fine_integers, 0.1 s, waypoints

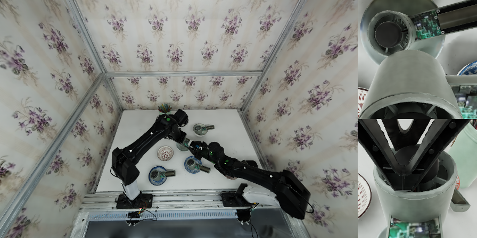R 264 -24 192, 64 70 -31, 76 -53 37, 36. L 289 43 222, 21 -23 -95, -56 -83 8, 37. Camera -122 58 896, 65 -2 -76, -2 -100 1
26438,-2442,19203,-19227,-13613,-16702,3560,28862,4296,22203,28246,-8483,4037,3715

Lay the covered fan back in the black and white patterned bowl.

26014,-2032,16979,-20056,-13907,-15999,0,32042,11087,24610,28970,-5688,4491,3712
